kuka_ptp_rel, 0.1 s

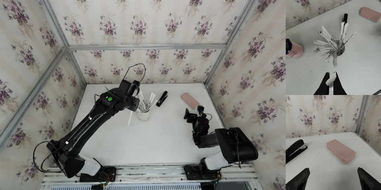R joints 3 89 12 66 11 4, 364 -314 118, 98 -13 -17, -14 -99 -4, 84. L joints -37 84 92 -58 -7 -6, 315 93 296, 59 -29 -76, -47 -88 -3, 6. Camera -126 51 877, 65 -1 -76, -2 -100 0

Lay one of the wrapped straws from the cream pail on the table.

L: PTP_REL {A1 -0.01, A2 0.16, A3 0.41, A4 -0.14, A5 0.05, A6 -0.03}
L: GRIP(2.7)
